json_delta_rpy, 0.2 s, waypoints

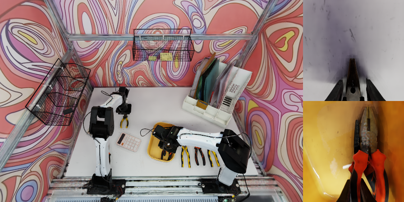R 200 -26 40, 18 6 -98, -39 -91 -13, 15. L 472 252 14, 20 -1 -98, -1 -100 0, 34. Camera -120 59 885, 63 0 -78, -1 -100 -1

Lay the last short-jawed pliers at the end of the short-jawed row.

{"right": {"position": {"x": 1.8, "y": 1.1, "z": 8.9}, "rotation": {"roll": -3.4, "pitch": -1.5, "yaw": -0.5}, "grip": 0.00}, "left": {"position": {"x": -2.9, "y": 2.0, "z": -2.8}, "rotation": {"roll": 0.3, "pitch": 0.5, "yaw": 0.2}, "grip": 0.38}}
